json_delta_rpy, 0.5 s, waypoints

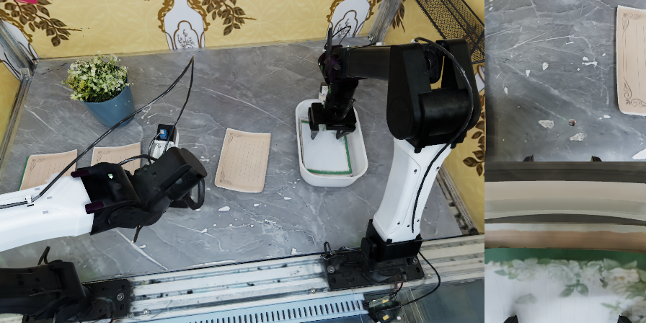R 347 -292 27, -3 0 -100, -12 -99 0, 63. L 204 94 132, 66 -9 -75, -19 -98 -5, 36. Camera -115 -13 702, 51 -6 -86, -12 -99 0

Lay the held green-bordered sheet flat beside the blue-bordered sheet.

{"right": {"position": {"x": 7.3, "y": 0.2, "z": -11.7}, "rotation": {"roll": 0.0, "pitch": -0.5, "yaw": -0.5}, "grip": 0.48}, "left": {"position": {"x": 20.8, "y": -123.4, "z": 12.7}, "rotation": {"roll": -2.2, "pitch": -2.1, "yaw": -4.3}, "grip": 0.39}}
